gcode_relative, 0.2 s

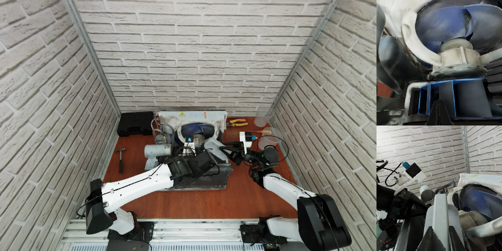R 286 -102 288, 27 95 15, 95 -23 -20, 16. L 266 48 245, 80 2 -60, 2 -100 0, 0. Camera -95 53 861, 66 0 -75, 2 -100 2

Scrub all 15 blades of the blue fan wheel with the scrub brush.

T1 G91 G1 X5.5 Y12.1 Z7.5 A0.0 B-0.8 C1.1 S0.0
T2 G91 G1 X0.1 Y-0.4 Z0.2 A0.1 B-0.1 C0.0 S0.0
